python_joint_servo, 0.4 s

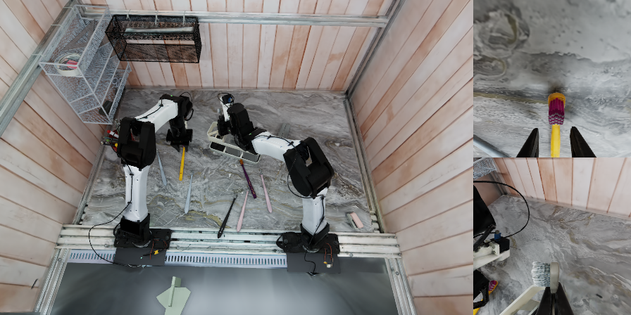R joints 38 111 74 12 4 12, 450 36 152, 74 51 -44, 49 -86 -17, 4. L joints -14 129 103 -74 2 -17, 376 207 25, -19 1 -98, 4 -100 -2, 30. Camera -198 -47 961, 50 2 -87, 3 -100 0
right.servo_j([0.660, 1.940, 1.286, 0.214, 0.066, 0.210])
right.gripper.move(0.004)
left.servo_j([-0.244, 2.252, 1.791, -1.295, 0.042, -0.288])
left.gripper.move(0.030)

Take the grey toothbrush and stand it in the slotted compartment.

right.servo_j([0.658, 1.901, 1.208, 0.289, 0.060, 0.218])
right.gripper.move(0.000)
left.servo_j([-0.242, 2.266, 1.764, -1.266, 0.060, -0.274])
